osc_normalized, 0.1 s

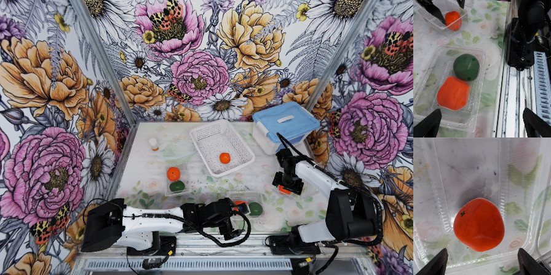R 231 -319 70, 0 -23 -97, -51 -84 20, 77. L 80 -55 130, 17 -77 -61, -98 -20 -1, 93. Camera -120 74 891, 64 0 -77, 0 -100 0

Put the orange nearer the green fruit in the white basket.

[0.007, -0.010, -0.031, 0.000, 0.000, 0.000, -0.64, 0.000, 0.000, 0.000, 0.000, 0.000, 0.000, -1.00]
